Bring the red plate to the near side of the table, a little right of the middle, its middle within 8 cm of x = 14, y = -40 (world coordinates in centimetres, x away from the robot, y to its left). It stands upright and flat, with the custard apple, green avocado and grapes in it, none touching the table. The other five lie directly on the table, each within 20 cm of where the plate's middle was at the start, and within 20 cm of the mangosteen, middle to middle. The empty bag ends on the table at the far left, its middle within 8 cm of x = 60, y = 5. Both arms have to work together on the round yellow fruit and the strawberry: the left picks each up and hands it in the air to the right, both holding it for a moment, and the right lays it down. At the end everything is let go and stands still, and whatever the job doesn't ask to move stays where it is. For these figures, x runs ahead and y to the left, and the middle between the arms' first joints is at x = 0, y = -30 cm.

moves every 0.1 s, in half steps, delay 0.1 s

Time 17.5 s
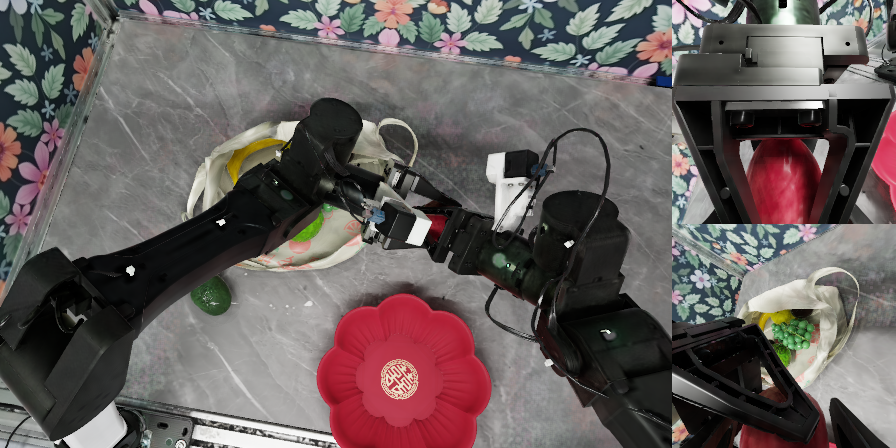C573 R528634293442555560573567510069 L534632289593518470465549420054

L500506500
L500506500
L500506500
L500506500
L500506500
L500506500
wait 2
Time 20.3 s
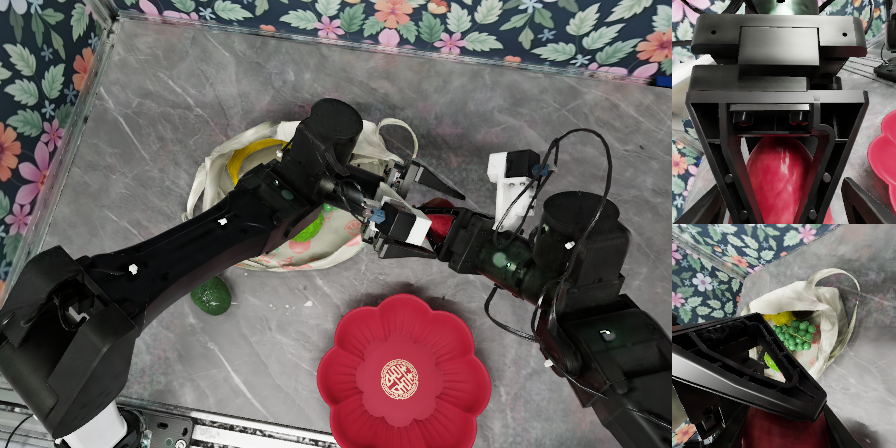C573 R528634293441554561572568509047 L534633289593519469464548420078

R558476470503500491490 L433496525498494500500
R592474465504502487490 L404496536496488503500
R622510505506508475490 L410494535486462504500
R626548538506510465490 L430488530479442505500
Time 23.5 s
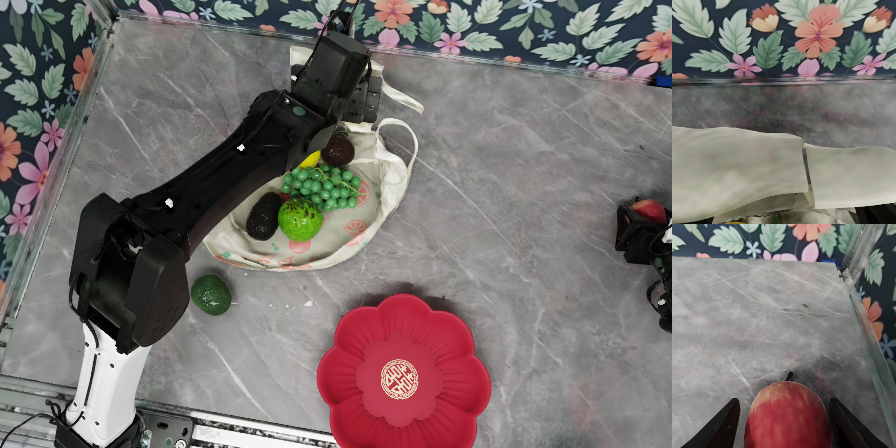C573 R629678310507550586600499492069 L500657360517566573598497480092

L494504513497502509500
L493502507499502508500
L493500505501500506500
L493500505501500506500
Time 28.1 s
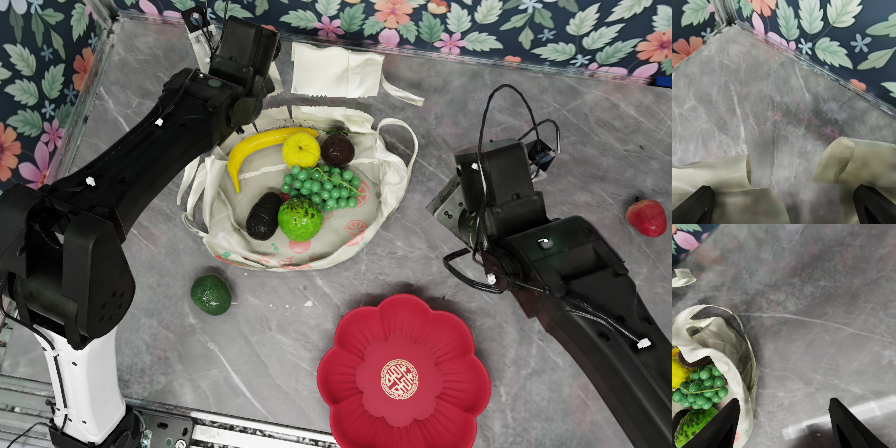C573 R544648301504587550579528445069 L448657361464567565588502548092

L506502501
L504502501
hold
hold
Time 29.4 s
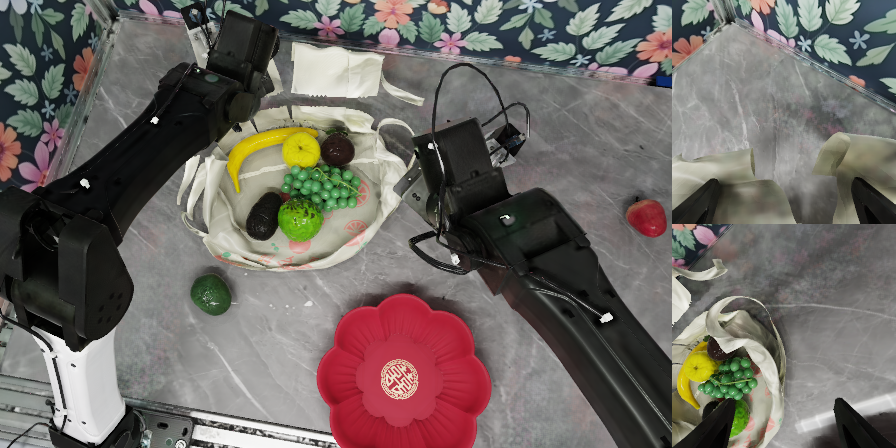C573 R529645306499588548575533442078 L448654359465569563588502547092

R342532465458532529509 L444456365482492464500
R347532454458532527506 L439492374478490465500
R366536447457532525508 L449518397479492471500
R383542442459530521505 L463526411480494475500
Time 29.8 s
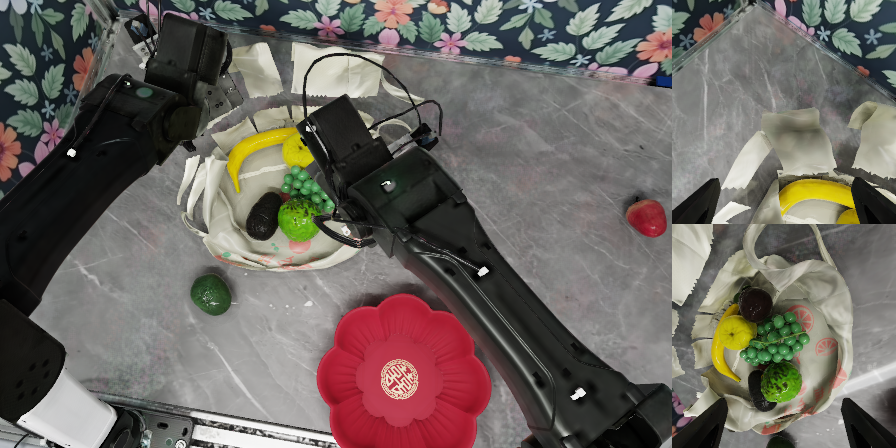C573 R500645306489592538563536431088 L440646342473577558586492550092

R424562454463524512500 L483514430487498480500
R452578469471518507500 L489498447491498483500
R483576481478512500500 L496490464496498488500
R494566489484508499500 L498490472497498492500
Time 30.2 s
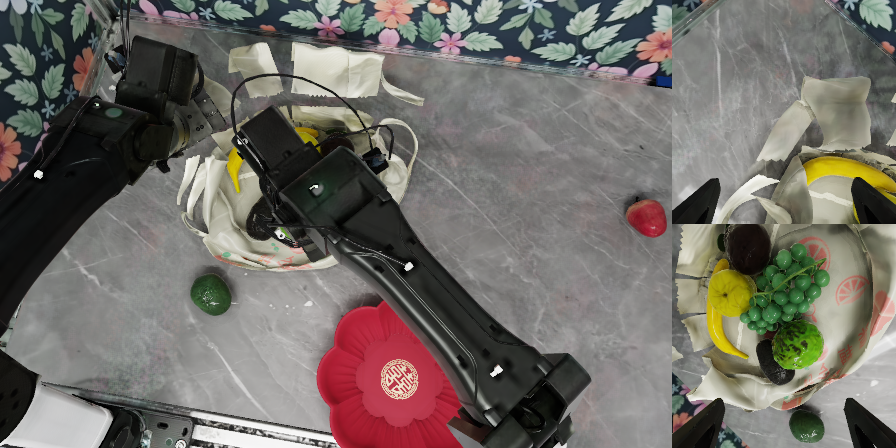C573 R485649302484594530553533422092 L436650334479583551585489552092

R499548492489504498500 L498492474
R498540490490500500500 L496492474
R500536490491500497500 L494492475
R500534490491500497500 L494492477
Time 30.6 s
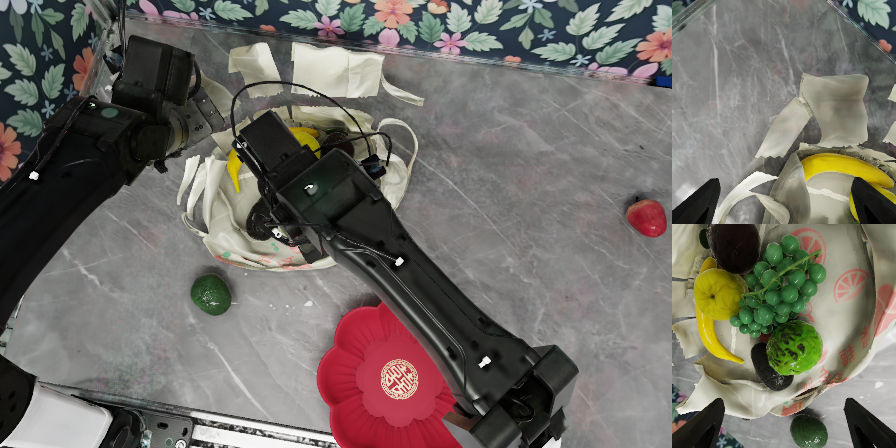C573 R485654302485595527550531419092 L437650333481584551584487552092

R502532489491500497500 L495490481
R502532489491498497500 L496492488
R502528489491498497500 L497498494
R501518494494500499500 L499504496
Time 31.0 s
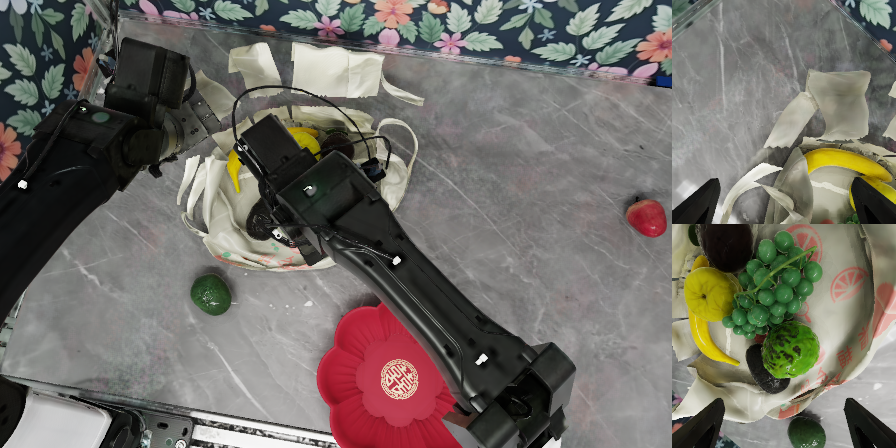C573 R485656301485595526550530419092 L436648331482584550584487553092

R499512496 L500504498
R502508498
R502504500
hold
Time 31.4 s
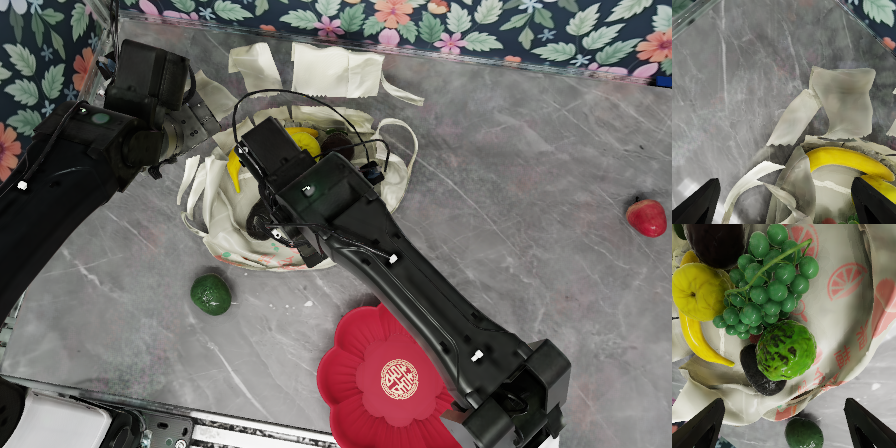C573 R485657300485596524551528418092 L436648330481585550584487553092

hold
hold
hold
hold
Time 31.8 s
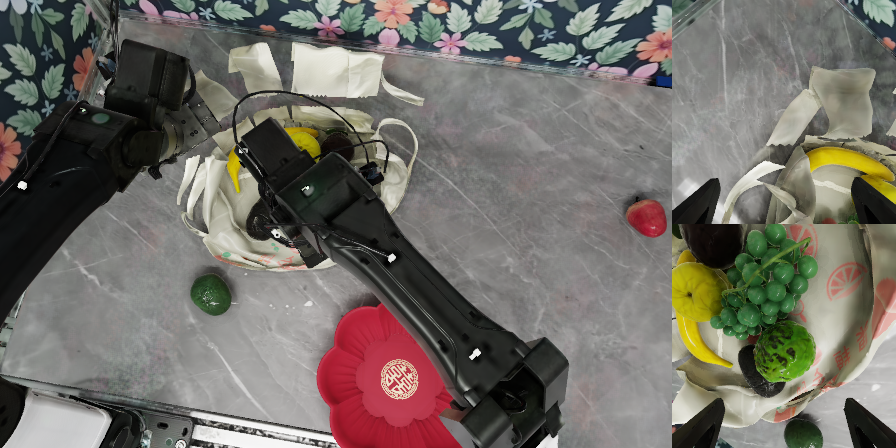C573 R485658300485596523551528418092 L436648330481585550584487553092

R502500502505494493500
R501502504508490489500
R502512510517482479500
R500522514524474470500
R495550521520476474500
R492576528515484481500
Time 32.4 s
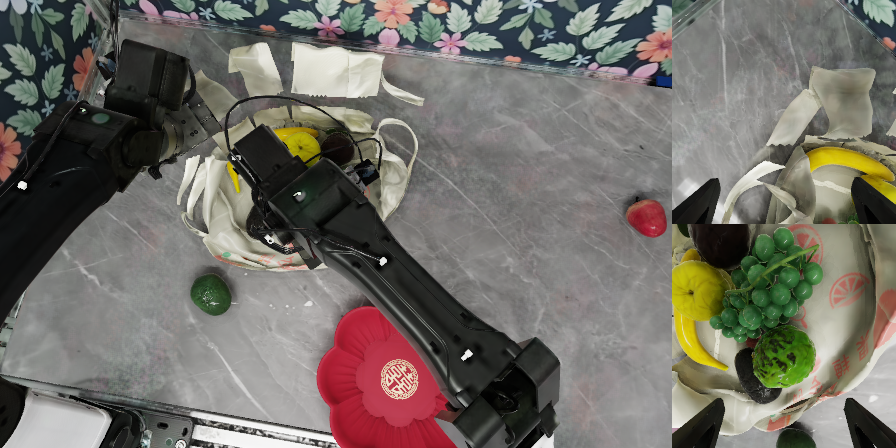C573 R484660301490596527558527423092 L436648330481585550584487553092

R495588533510492488500
R495582533509494492500
R495552531510496496500
R497528529510496498500
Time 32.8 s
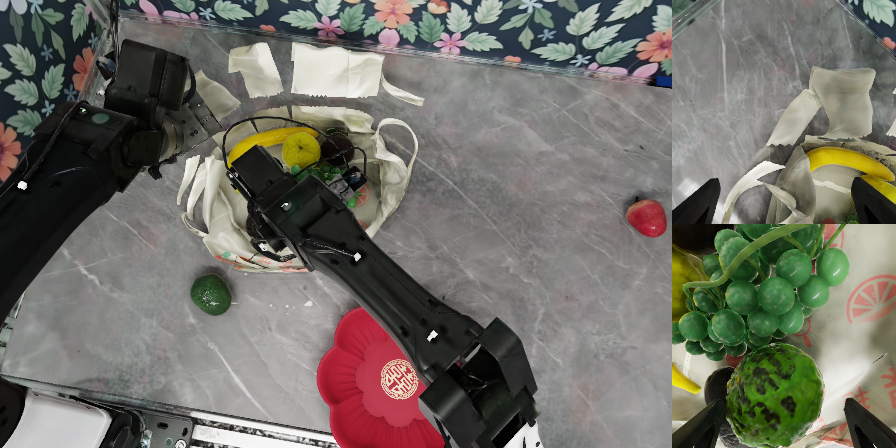C573 R483674302495596528563525426092 L436648330481585550584487553092

R500510522510498498500
R503504516508498497500
R506502513507498495500
R508502511505498495500
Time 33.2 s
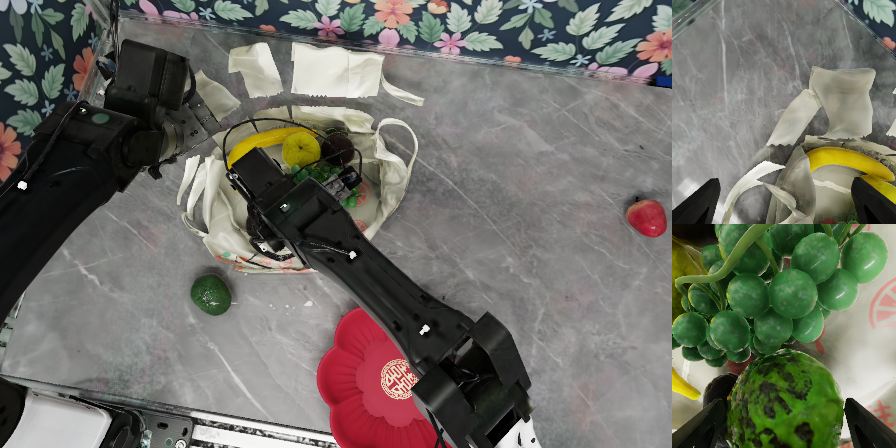C573 R481676304493595529563527427092 L436648330481585550584487553092

R510502511505498495500
R508502511505498495500
R508504509505500495460
R505502505503500495460
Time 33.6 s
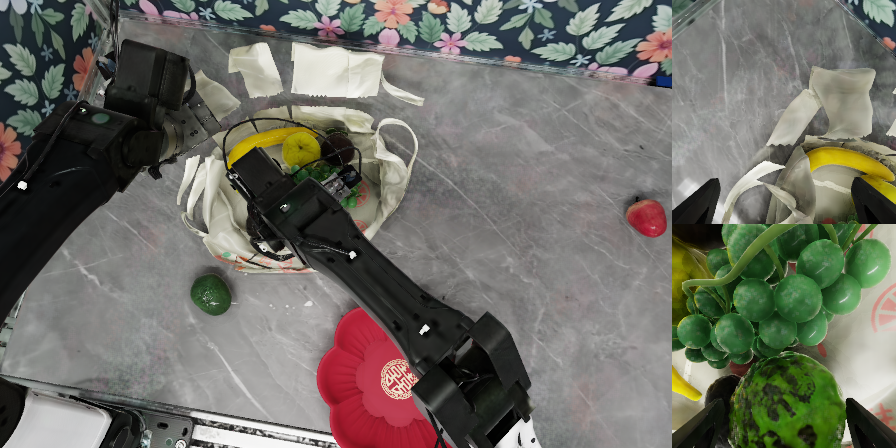C573 R482676305494595531564528428083 L436648330481585550584487553092

R505504503502500498460
R504502501500500498460
R502502500500500498460
R502502498500500498460
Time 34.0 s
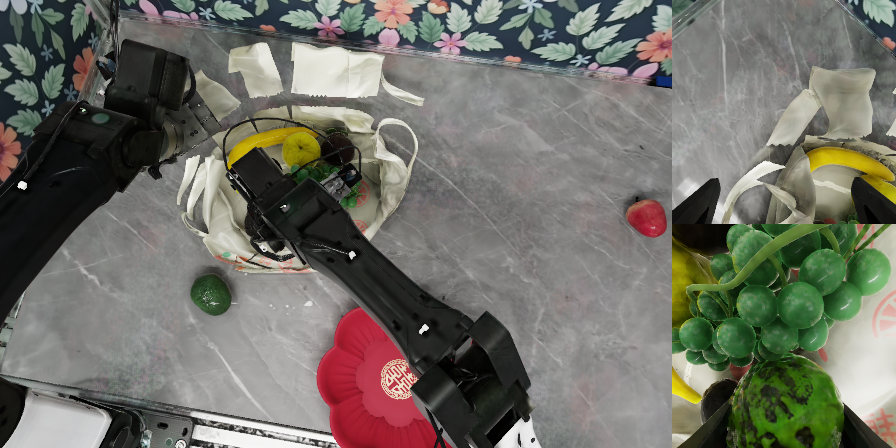C573 R482676305494595532565528429072 L436648330481585550584487553092

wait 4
R501484492 L514492502500500498500
R499468484 L529482501497498494500
R496420462 L565458502492496485500
R495372442 L601442498484494476500
R503350396500494498490 L634448489473494468500
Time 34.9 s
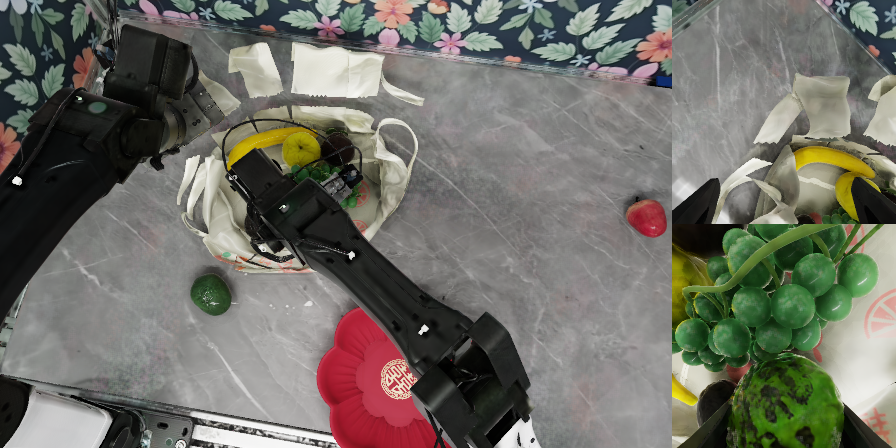C573 R483675304498595530565525428072 L441642333484584552582482554092

R510336363504488497490 L648464474462492464500
R530360333505482493490 L636530462456490467500
R544400323504478489490 L619590457452490469500
R561452326502478486490 L586636454454490479500
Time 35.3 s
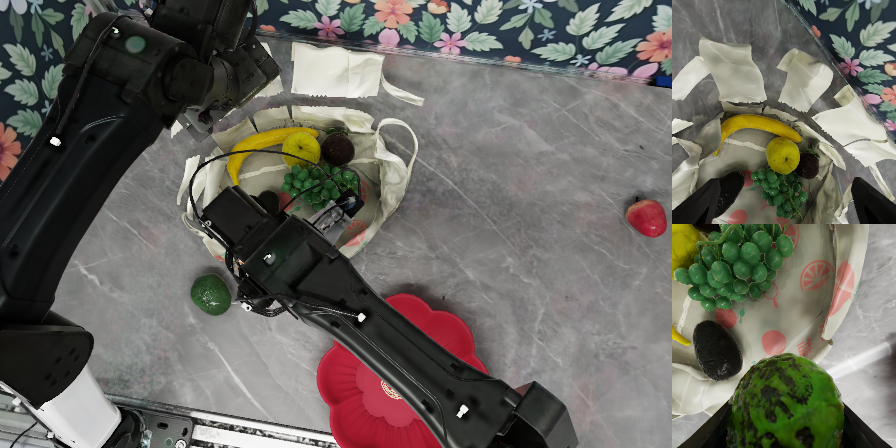C573 R486659282501596530573519434072 L465632336501588547577469555092

R569480335501478484490 L569640473465490481500
R576490346502478486490 L549622488478492487500
R578488354504478489490 L539602502486494490500
R584490365505478493490 L530574507493496493500
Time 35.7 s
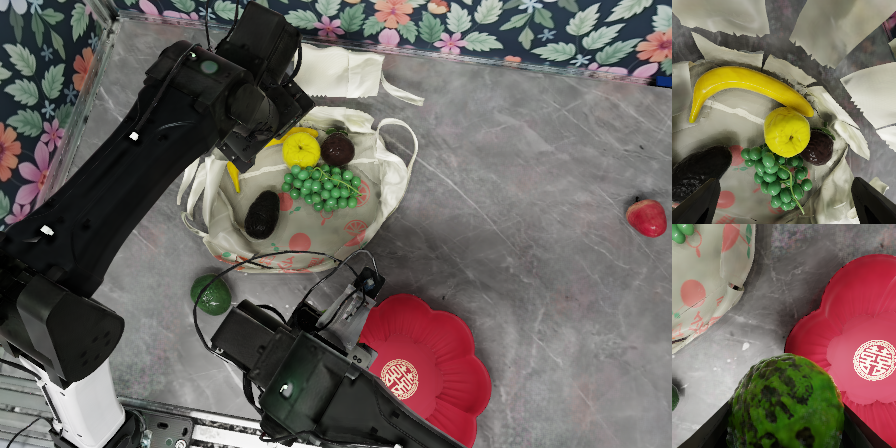C573 R499660254512596527584504447072 L474650332507594532573473563092

R585494373505478493490 L521558507495498497500
R566520408506486497490 L514542500
R545546438504492499490 L510534496
R520560472 L507532493492502501500
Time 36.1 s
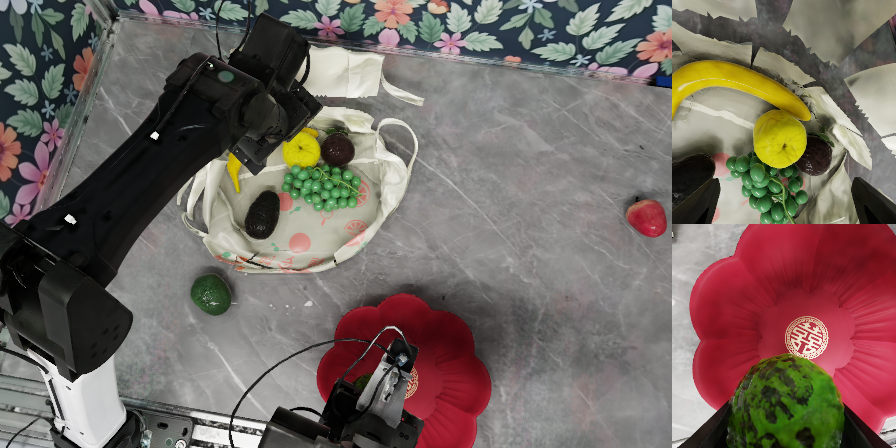C573 R511662235516594529591497459072 L477654334509594533571471564092

R498560490504504510490 L504534489490502502500
R484540499504504514490 L504534487490502502500
R480530499504504514490 L504534487490500504500
R484512499504502512490 L502532488490500504500
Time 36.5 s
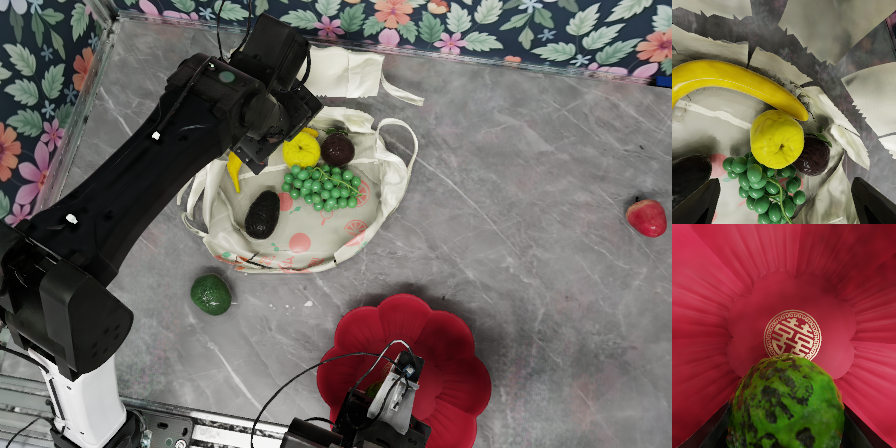C573 R516673231519594530591494460072 L477655334509594533571470564092

R486502498504502510490 L503522491494500503500
R489496496501502508490 L499508492
R493496495501502506490 L497500496
R495496493499502506518 L500496498
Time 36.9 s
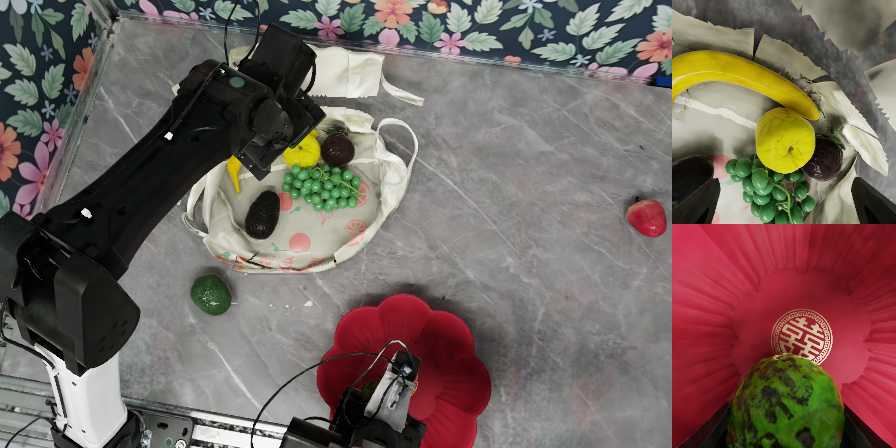C573 R515675232517594531591497459072 L478659333508595530572473564092

R497496492499502504518 L500496498
R497496494499502504516 L500496498
R499494494 L498496498
R499496496 L498496498
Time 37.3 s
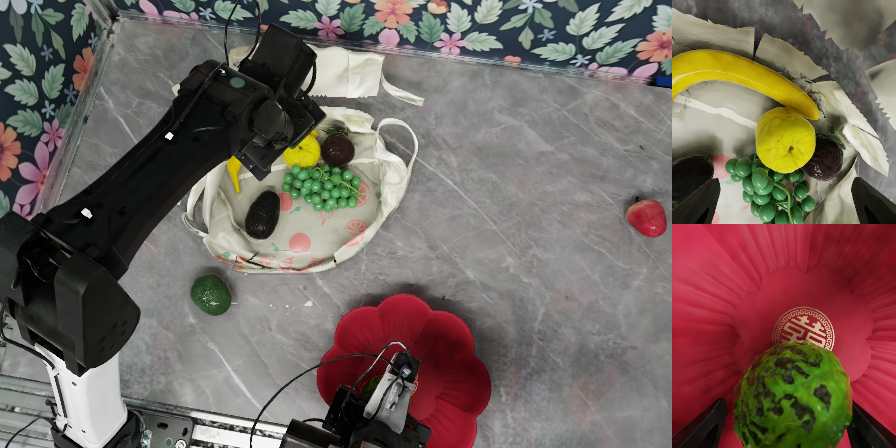C573 R514675232516594531591498459088 L478659333508595530571473565092

R499496496 L498496500
R499496496 L498494500
R499496496 L498494500
R499498496 L498494500
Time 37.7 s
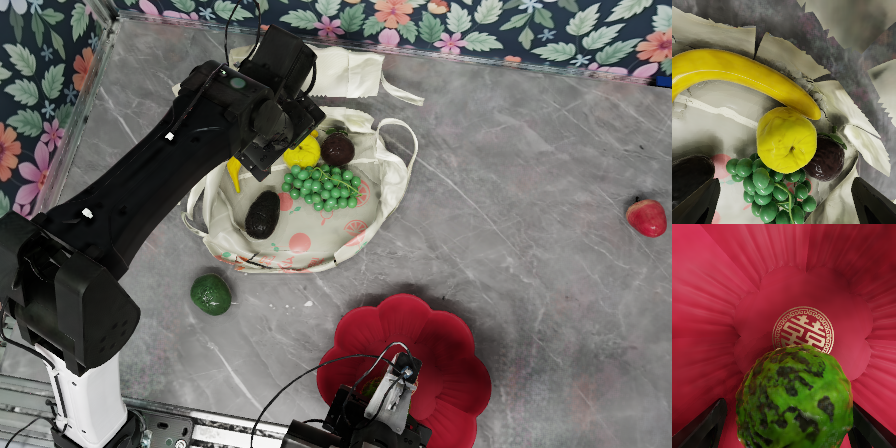C573 R514675232515594531591499458088 L478659333508595530572474565092

L498494500
L498494500
L500494500
L500494500
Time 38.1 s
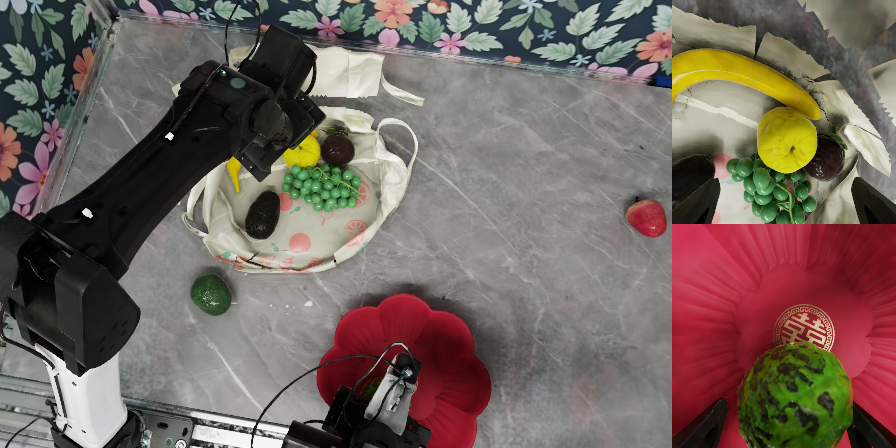C573 R514674231514594531591500458088 L478659333508595530572474565092

L500494502
L500494502
L500494502
L500494502
L500494502
L500494502
L500494502
L500494502
L500494502
L500494502
L500494502
L500494502
L500496502
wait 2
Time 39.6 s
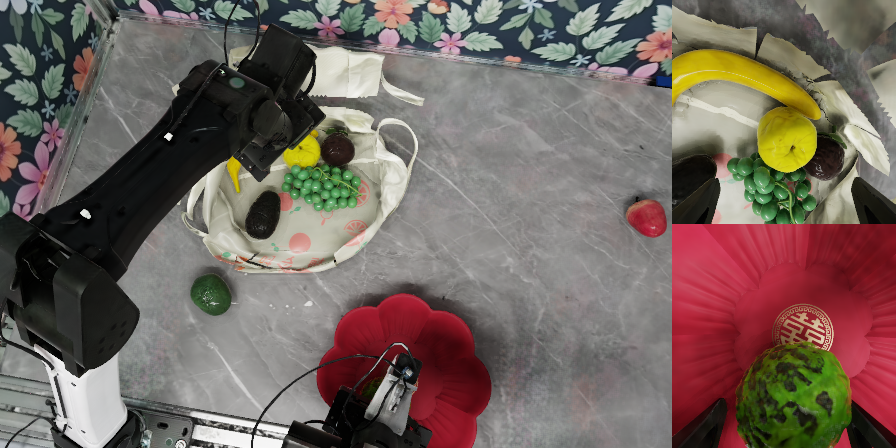C573 R514674231515594530591499458088 L478659332508595530572474565092

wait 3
R500482498 L505514503493504493500
R497462496 L509530507488506488500
R498412498504500501500 L520564511479510481500
R493368505507500507500 L525602514472512478500
R518360550535494519500 L523626515473510484500
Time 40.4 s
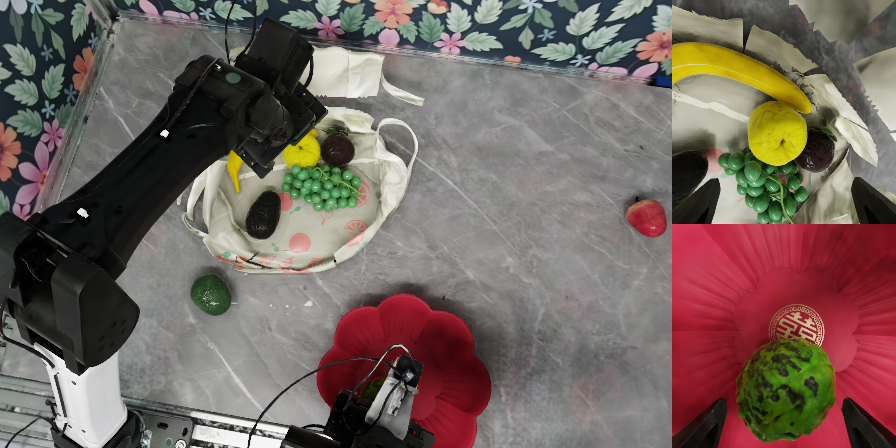C573 R514669230515594530591498459088 L480659334514595528571470564092

R553378593563488526500 L522630509478508489500
R584402630585484527500 L521598507487506494500
R582408657598480529500 L519572505493506495500
R562400670604478532500 L512558502493504497500
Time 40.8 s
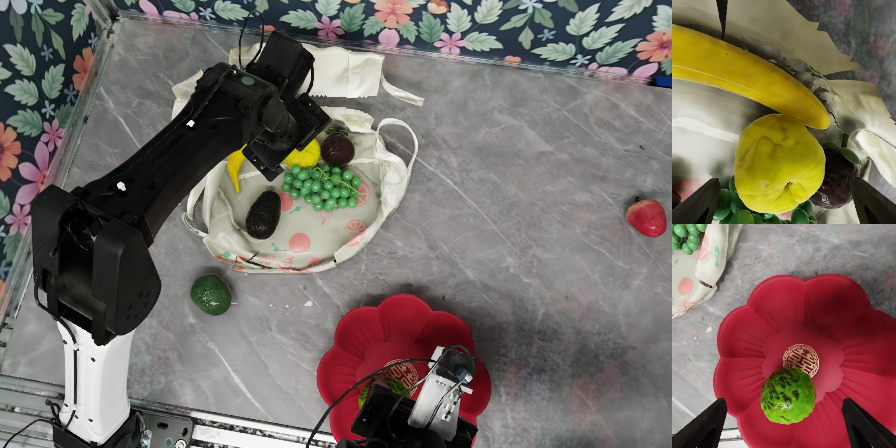C573 R524652240499585553592522466088 L482671336519596520571472565092

R548388675611474533500 L508554499493504497500
R533378665606472531500 L505554493492504499500
R516370651604466530500 L503556491490504500500
R498368626594464527500 L500556488488504502500
